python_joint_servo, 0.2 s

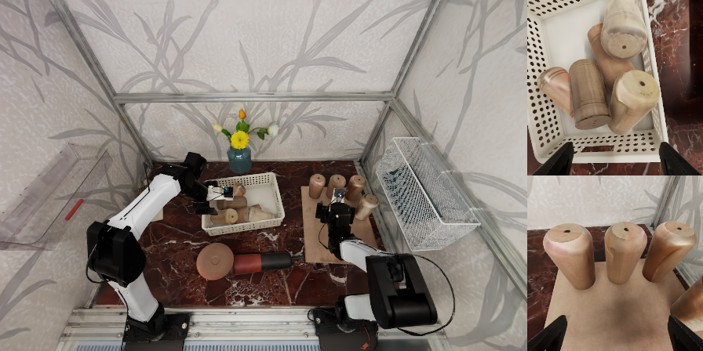R joints 2 80 25 30 17 3, 378 -339 121, 88 -26 -40, -25 -97 7, 93. L joints -18 106 95 -63 17 74, 370 128 175, 15 -37 -92, -98 5 -19, 78. Camera -91 -45 878, 64 -1 -76, -4 -100 -1
right.servo_j([0.041, 1.405, 0.434, 0.526, 0.296, 0.059])
right.gripper.move(0.093)
left.servo_j([-0.318, 1.847, 1.661, -1.107, 0.298, 1.286])
left.gripper.move(0.078)

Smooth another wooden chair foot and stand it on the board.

right.servo_j([0.010, 1.283, 0.446, 0.408, 0.064, -0.079])
right.gripper.move(0.095)
left.servo_j([-0.404, 2.010, 1.895, -1.354, 0.168, 1.415])
left.gripper.move(0.077)
